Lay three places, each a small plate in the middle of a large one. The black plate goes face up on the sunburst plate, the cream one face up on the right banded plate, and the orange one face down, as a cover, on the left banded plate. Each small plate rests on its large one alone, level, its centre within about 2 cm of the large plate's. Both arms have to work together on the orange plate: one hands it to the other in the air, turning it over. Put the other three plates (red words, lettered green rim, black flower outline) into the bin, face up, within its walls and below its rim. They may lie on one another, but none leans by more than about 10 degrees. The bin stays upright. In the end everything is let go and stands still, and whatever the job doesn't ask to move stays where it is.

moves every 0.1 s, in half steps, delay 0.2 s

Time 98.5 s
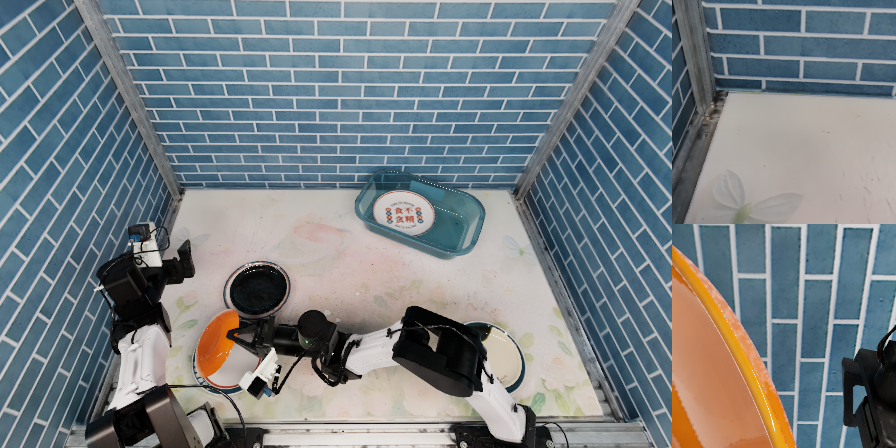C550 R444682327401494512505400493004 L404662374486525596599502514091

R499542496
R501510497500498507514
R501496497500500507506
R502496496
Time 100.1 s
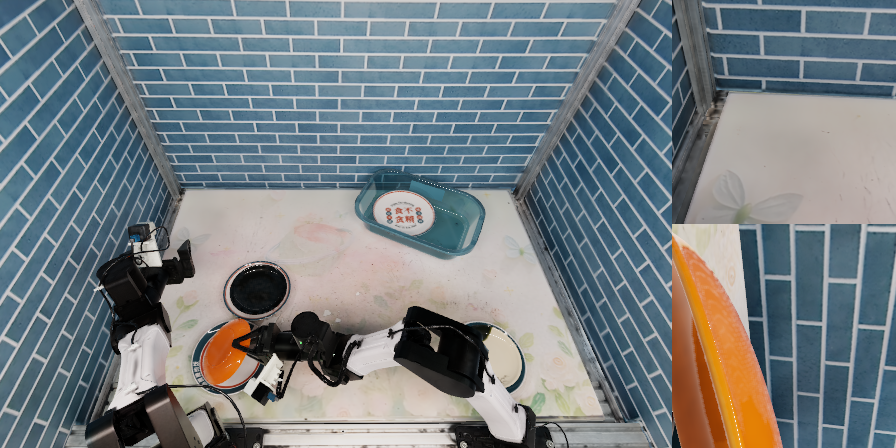C550 R446695325402519511481402498020 L404662374486525596599502514091

R522526504498502451509
R522518504500502452507
R521514503499500455510
R521512498499500455507
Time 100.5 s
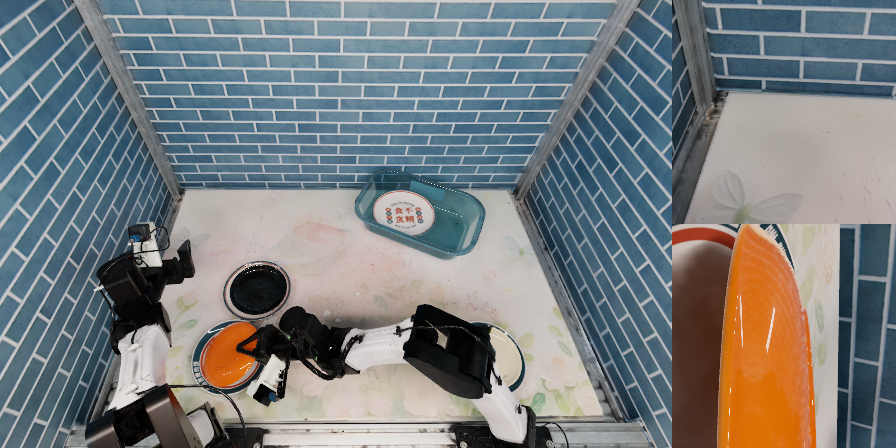C550 R447702326409541511459409501032 L404662374486525596599502514091

R519514497498498458510
R520520494498498458507
R523532494496498457509
R526546495495498456506
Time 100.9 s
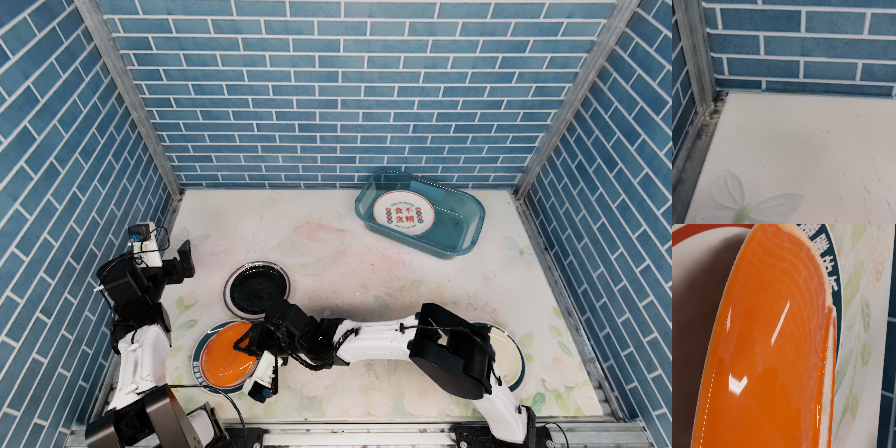C550 R446701327416553511447416501044 L404662374486525596599502514091

R529554493496498462500
R531556492495498463507
R527550490495498463507
R519538492495498467507
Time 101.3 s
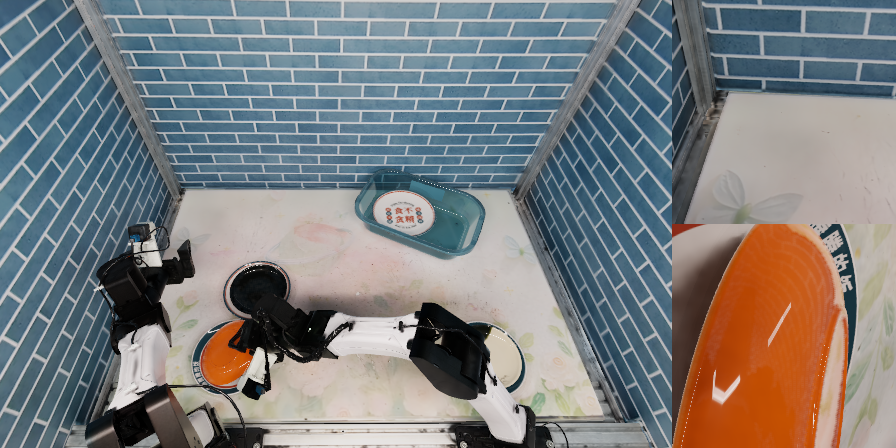C550 R445704327423563510437422502053 L404662374486525596599502514091

R517530493497498471500
R524530493498498475500
R526530492498498479500
R527528494498498482500
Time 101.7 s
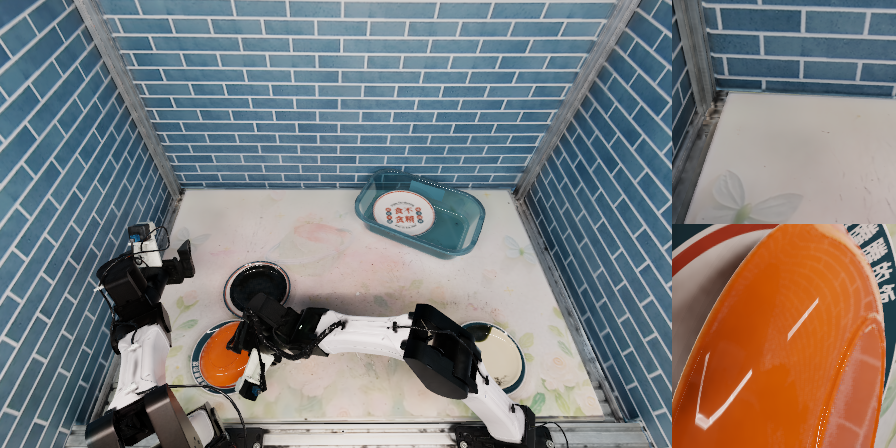C550 R444705327428569509431427503059 L404662374486525596599502514091

R524524493499498484500
R523524494499498484500
R523522494497498485500
R520520494498498487500
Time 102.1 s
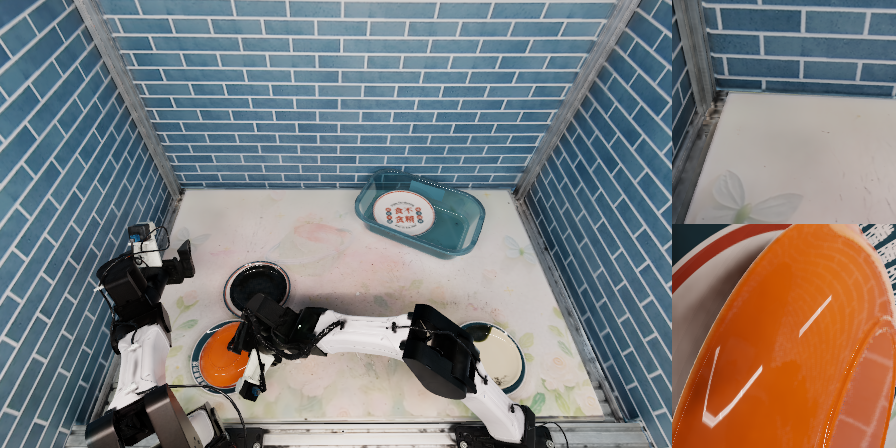C550 R445706327430570510430429503059 L404662374486525596599502514091

R514514496499498491500
R508506497
hold
hold
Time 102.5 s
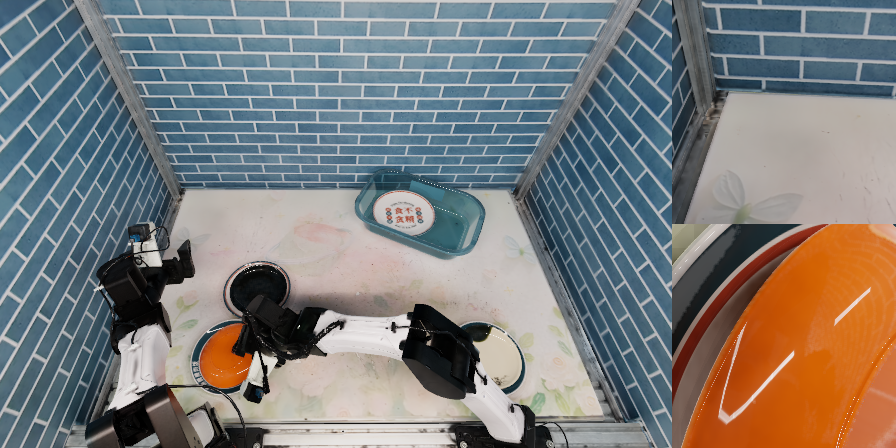C550 R447709326433574508426433502059 L404662374486525596599502514091

hold
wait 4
R519486499
R538474499
R555448497
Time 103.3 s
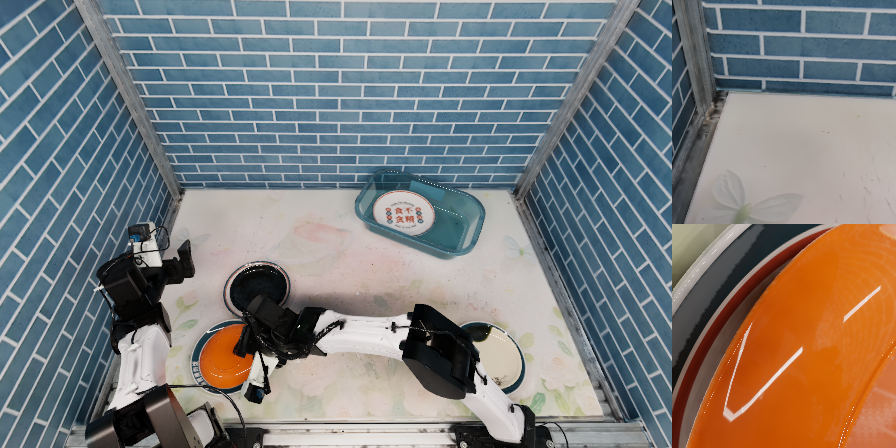C550 R447709326434575508425433502059 L404662374486525596599502514091

R563410497
R572380496501500504534
R577368500501500504534
R564408498498500501517
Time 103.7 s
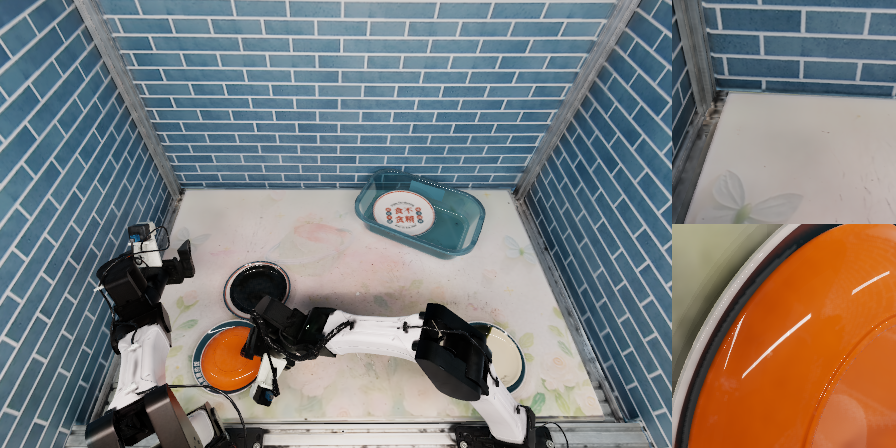C550 R454702324434575508425434502076 L404662374486525596599502514091

R547458495
R535504491493498493500
R529520490492498491500
R526516492493498493500
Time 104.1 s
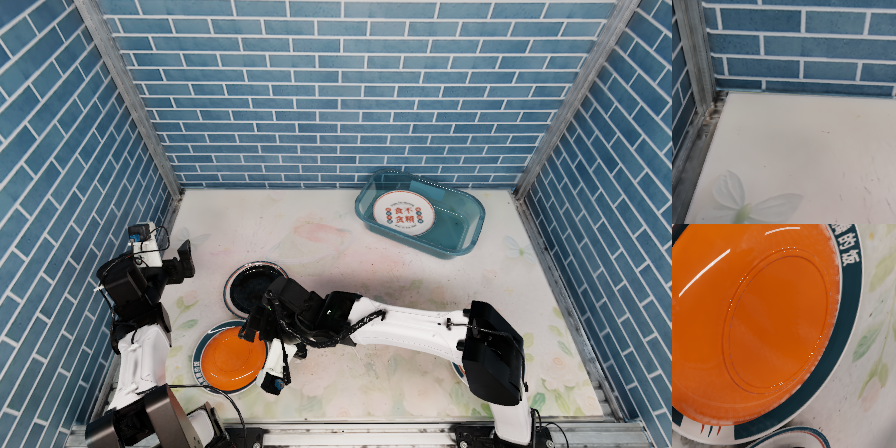C550 R459688325431572510428431501092 L404662374486525596599502514091

R518506495
R509492499
R502486499
R500484500
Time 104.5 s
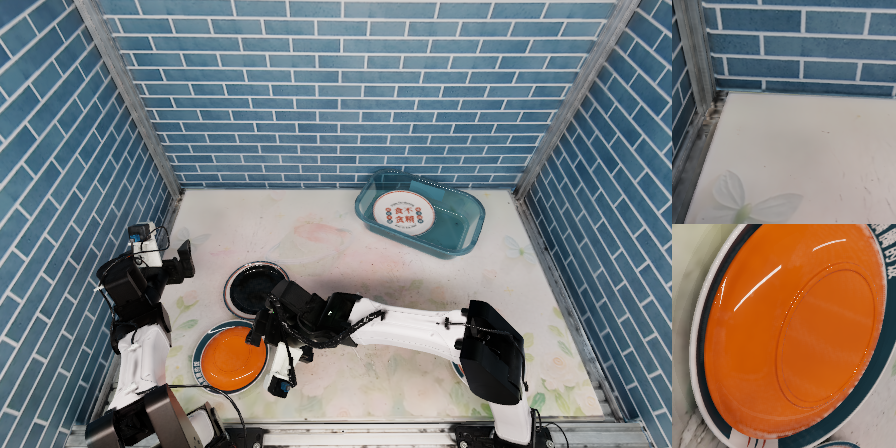C550 R462692324435575507425434502092 L404662374486525596599502514091

R500486500
R500494500
hold
hold
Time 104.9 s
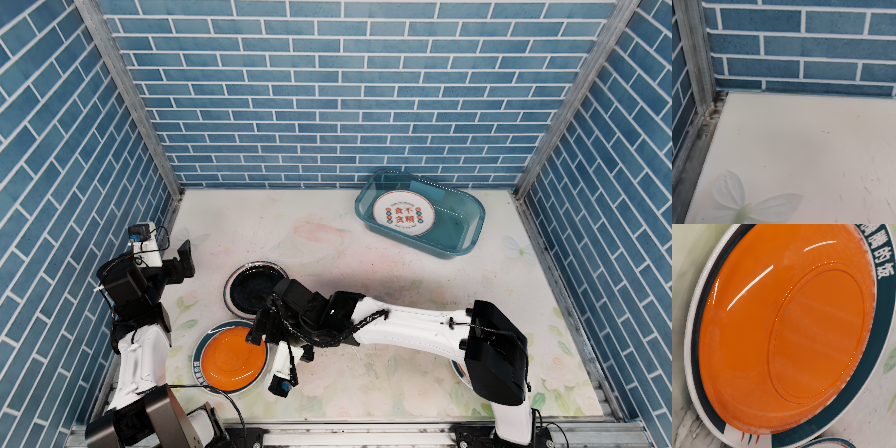C550 R462690324433574507426433502092 L404662374486525596599502514091

hold
hold
hold
hold
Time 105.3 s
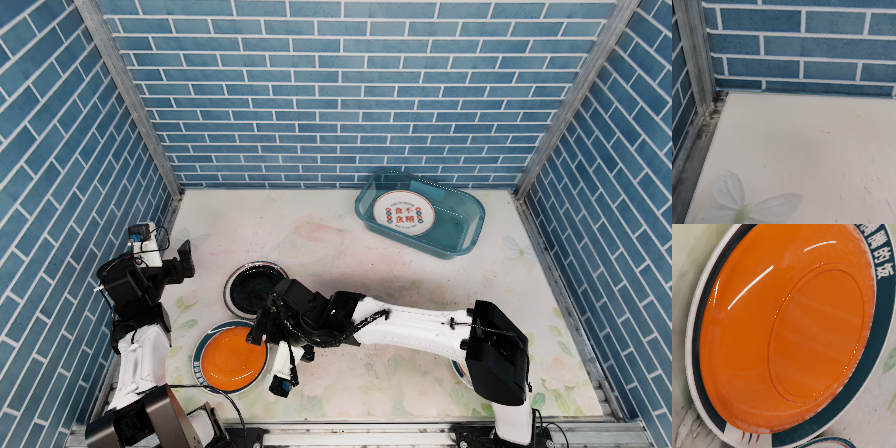C550 R462690324433574507426433502092 L404662374486525596599502514091

hold
hold
hold
hold
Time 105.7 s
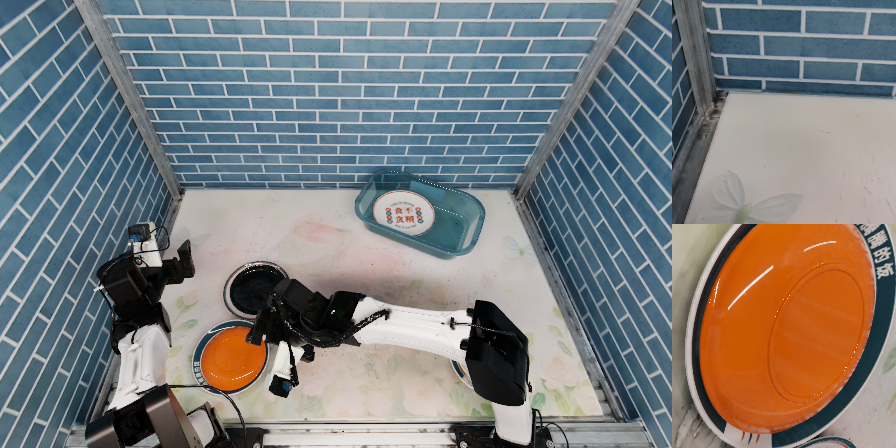C550 R462690324433574507426433502092 L404662374486525596599502514091

hold
hold
hold
hold
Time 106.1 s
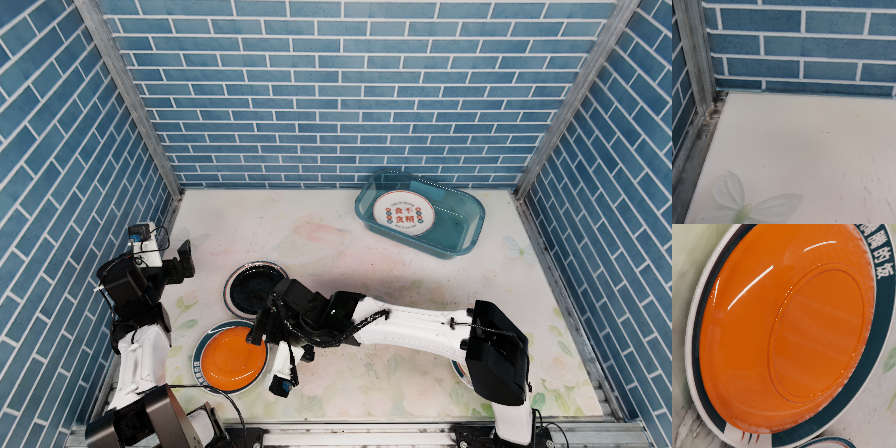C550 R462690324433574507426433502092 L404662374486525596599502514091

done
